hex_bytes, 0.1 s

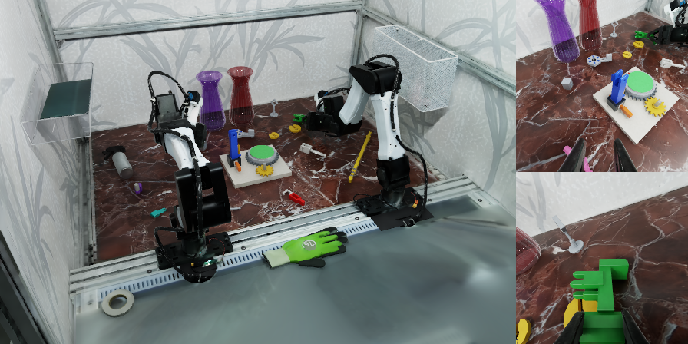R 191 816 1429, -45 38 81, 88 34 34, 32. L -171 642 1054, 29 47 83, 95 0 -33, 25. Camera 861, 0 60 80, 100 0 0

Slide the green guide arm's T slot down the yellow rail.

7D476F8198AE7B3882FFF800800800800800800B85
